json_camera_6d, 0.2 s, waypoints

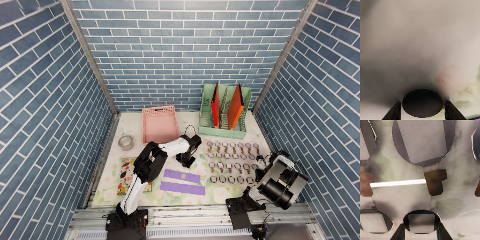R 469 354 852, -1 67 74, 100 3 -2, 35. L 31 280 926, -2 68 74, 78 47 -41, 48. Camera 891, 1 -66 -75
{"right": {"position": [0.469, 0.354, 0.852], "rotation": [0.035, -0.740, 0.672, 0.999, 0.033, -0.015], "gripper": 0.035}, "left": {"position": [0.031, 0.280, 0.926], "rotation": [0.619, -0.568, 0.542, 0.785, 0.468, -0.406], "gripper": 0.048}}

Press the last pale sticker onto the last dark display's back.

{"right": {"position": [0.452, 0.334, 0.832], "rotation": [0.045, -0.745, 0.666, 0.999, 0.040, -0.023], "gripper": 0.036}, "left": {"position": [0.030, 0.267, 0.911], "rotation": [0.619, -0.576, 0.534, 0.785, 0.466, -0.408], "gripper": 0.048}}
